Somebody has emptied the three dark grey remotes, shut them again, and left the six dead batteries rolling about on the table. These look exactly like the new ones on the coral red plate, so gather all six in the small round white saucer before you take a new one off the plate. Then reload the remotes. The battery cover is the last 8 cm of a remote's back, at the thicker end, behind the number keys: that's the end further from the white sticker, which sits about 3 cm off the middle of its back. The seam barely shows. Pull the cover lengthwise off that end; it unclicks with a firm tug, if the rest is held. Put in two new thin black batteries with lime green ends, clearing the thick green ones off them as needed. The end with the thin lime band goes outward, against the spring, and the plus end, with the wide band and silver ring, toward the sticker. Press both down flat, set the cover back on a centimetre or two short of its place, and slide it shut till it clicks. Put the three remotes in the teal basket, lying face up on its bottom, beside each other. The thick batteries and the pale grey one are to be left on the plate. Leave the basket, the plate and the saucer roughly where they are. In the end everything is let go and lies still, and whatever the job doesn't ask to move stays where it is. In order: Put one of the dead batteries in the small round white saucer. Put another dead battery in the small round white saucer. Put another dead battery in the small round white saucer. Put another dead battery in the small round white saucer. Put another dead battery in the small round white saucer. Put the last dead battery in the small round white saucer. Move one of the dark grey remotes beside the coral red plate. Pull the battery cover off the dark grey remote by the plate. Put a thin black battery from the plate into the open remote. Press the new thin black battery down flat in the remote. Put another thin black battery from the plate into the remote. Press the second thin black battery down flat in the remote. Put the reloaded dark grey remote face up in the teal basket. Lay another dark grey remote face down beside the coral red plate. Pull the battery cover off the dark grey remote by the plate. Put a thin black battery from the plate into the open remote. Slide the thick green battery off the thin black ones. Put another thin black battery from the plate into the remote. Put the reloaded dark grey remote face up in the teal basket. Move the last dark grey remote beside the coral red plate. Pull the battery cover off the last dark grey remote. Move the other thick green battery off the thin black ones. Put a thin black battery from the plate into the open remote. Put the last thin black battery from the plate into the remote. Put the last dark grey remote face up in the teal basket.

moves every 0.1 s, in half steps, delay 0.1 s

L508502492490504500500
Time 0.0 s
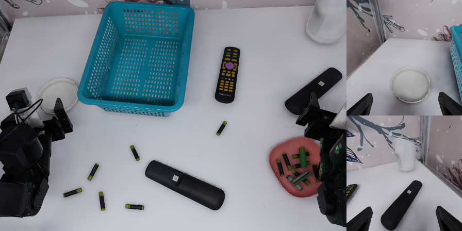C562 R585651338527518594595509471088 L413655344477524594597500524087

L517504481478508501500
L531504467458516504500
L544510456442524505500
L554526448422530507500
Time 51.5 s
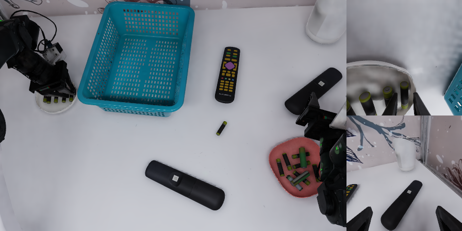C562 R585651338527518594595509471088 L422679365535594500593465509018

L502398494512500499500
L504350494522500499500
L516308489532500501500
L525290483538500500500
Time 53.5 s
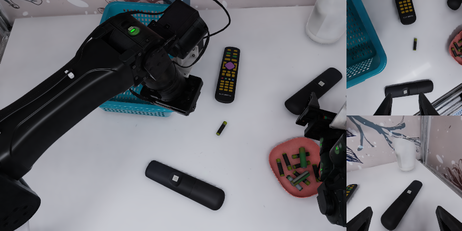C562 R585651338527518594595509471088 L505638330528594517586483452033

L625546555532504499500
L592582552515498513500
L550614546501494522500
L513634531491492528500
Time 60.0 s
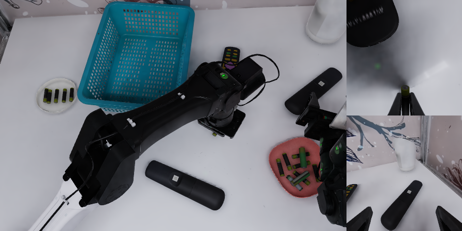C562 R585651338527518594595509471088 L522675336510598515584499446009

L406322502517490475492
L388358503507482482492
L370408496498478490492
L351448485490476496492
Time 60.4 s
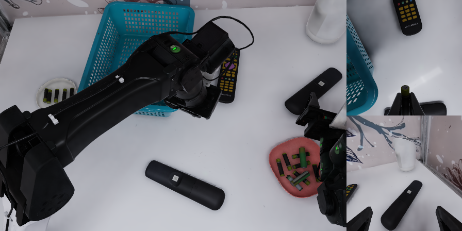C562 R585651338527518594595509471088 L507650337519595523588494453009

L341468477488478499492
L343470479490478496492
L348468493492480494492
L350470505494482494492
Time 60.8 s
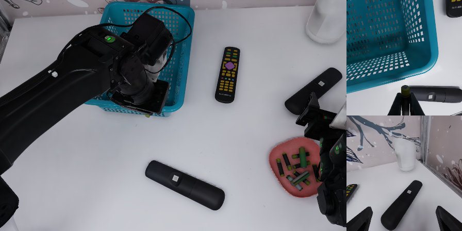C562 R585651338527518594595509471088 L479648335513597518595493469009

L353474521496482492492
L355478528496482492492
L362478542500484490492
L370478554501484488492
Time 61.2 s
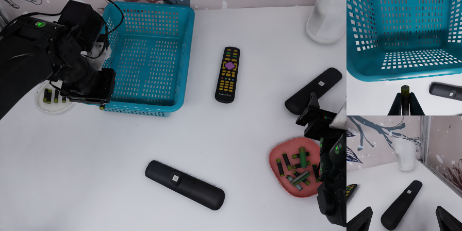C562 R585651338527518594595509471088 L452647341513598516599490486009

L381478571501486488492
L388480589503486486492
L394500593501484486492
L396516585499482486492
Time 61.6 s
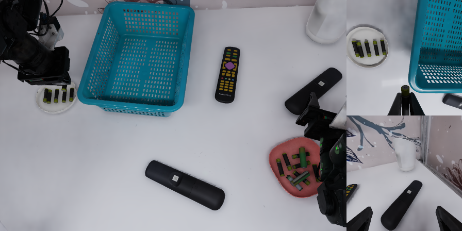C562 R585651338527518594595509471088 L429646354515597519599485502009

L425560561497490488492
L452596544500498492492
L485614521502504494492
L505616516504508496492
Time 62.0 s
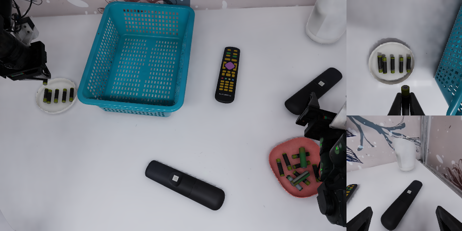C562 R585651338527518594595509471088 L414658363517597517597481513009

L509590520510508496492
L507566528514506497492
L507540528514506497492
L507526526512506497492
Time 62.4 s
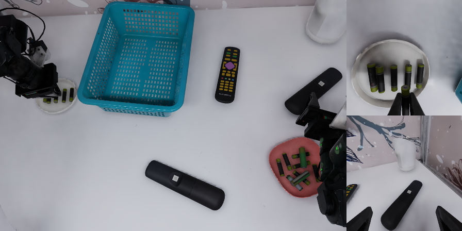C562 R585651338527518594595509471088 L414674362518597515597480512009

L507522520510504498492
L509522512508504498492
L510516506504504498492
L508508506504504498492
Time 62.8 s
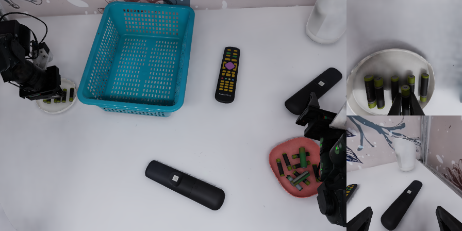C562 R585651338527518594595509471088 L414678364518597518597480511009

L508502508
L508504504
L508504502
L508504502
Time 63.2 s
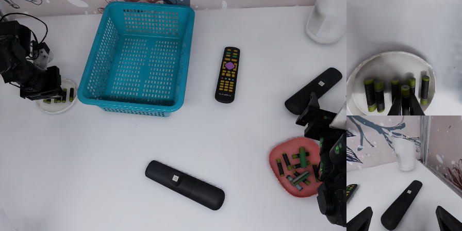C562 R585651338527518594595509471088 L414678365518596520597480511009

L508504500
L508502500
L506502500
L504502498
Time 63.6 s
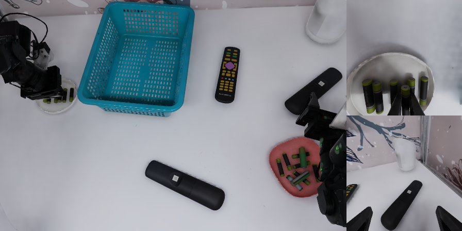C562 R585651338527518594595509471088 L414678365519596520597479510009

L504504498
hold
L500504498
hold
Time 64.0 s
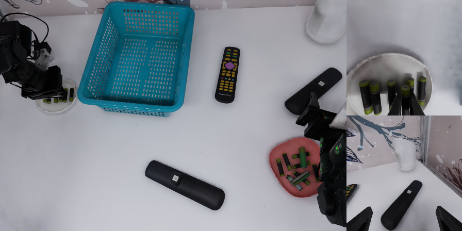C562 R585651338527518594595509471088 L415678365519596520597479509009

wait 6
R479504487492492496500
R457508472482484491500
R418518446465470484500
R389534425449460476500
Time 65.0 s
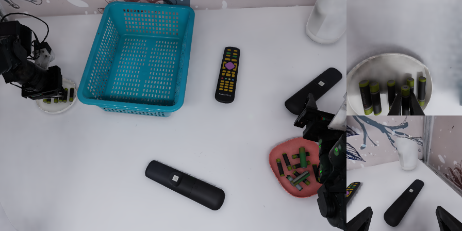C562 R581650336524519595596507475088 L415678365519596520597479509009

R372560408432452467500
R369588396418450462500
R373600396410452454485 L500502498498500500514
R377594397410454450485 L498500498498500500507
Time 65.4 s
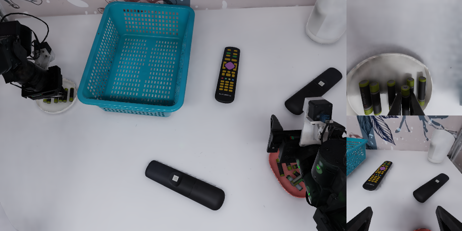C562 R556649325498537593600494505084 L415678365519596520597479509010

R380586407414454446491 L500476498498500500505
R384576415418456446500 L498448498
R383566431424456449500 L490436456506502506500
R379558441426456453500 L482424419514504509500
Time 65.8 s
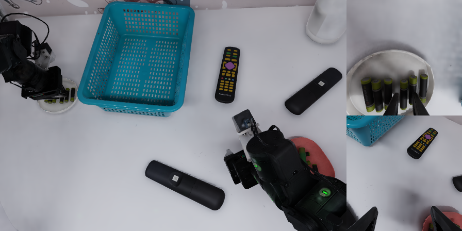C562 R531658313485572568589480542073 L415678363520597517597478510017

R370546456430454459500 L480420375523506515500
R364542464430452461500 L478410369533506519500
R368540466430450461500 L489414382543506524540
R376538463430448459500 L503424396547508526540
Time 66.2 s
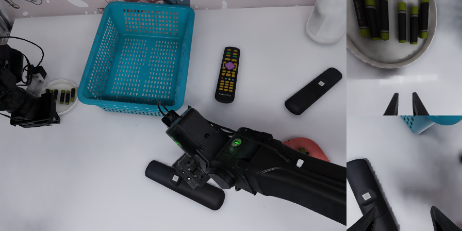C562 R505664311487592538571482568073 L416673338516597516598482506025

R404534460436452463500 L519434421545508526535
R430532453440456463500 L529438443541508524515
R476532449453468468500 L523446471535504518508
R502532450465478474500 L513454485531498513500
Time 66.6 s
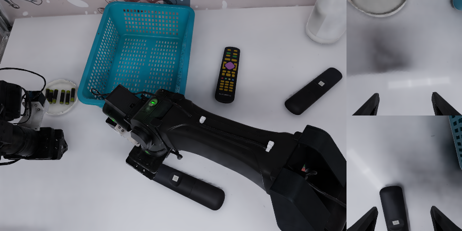C562 R482668313493599513553493585073 L421667319508596528600493496069

R526524453475486479500 L500462502524492507500
R526514463481490483500 L495468512520490505500
R519508473487494489500 L493468520518492501500
R515508477490494490500 L493468520518492501500
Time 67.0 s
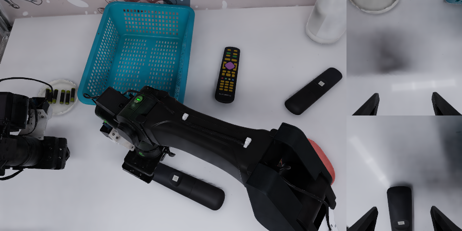C562 R482670310499600504547497588073 L422666316504595532600498495069

R513508479490496490500 L493468520518494499500
R515508479490496490500 L495468520518494499500
R511508483492496490500 L495472518516496499500
R507506488494498494500 L497480514510496500500
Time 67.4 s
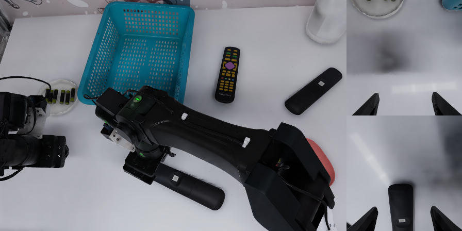C562 R483671309501600501546499589073 L422664317503593536600498496069

R504502492 L498490508
L498494506
L498494504
L500494504
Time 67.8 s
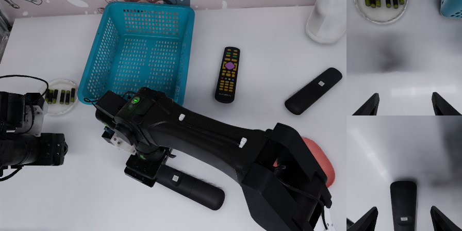C562 R484671307503600499545500589073 L422663318503592539600498497069

L500496504
L500496504
L500496504
L500496504
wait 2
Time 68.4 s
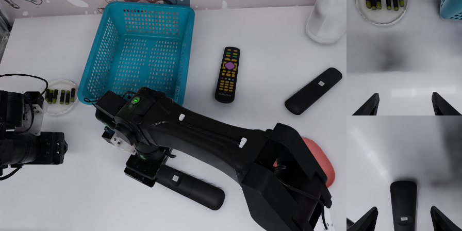C562 R484671307503600499545500589073 L422662319503592540600498497069

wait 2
R498514500
R498526500
R500534498
R500534498
R498532500
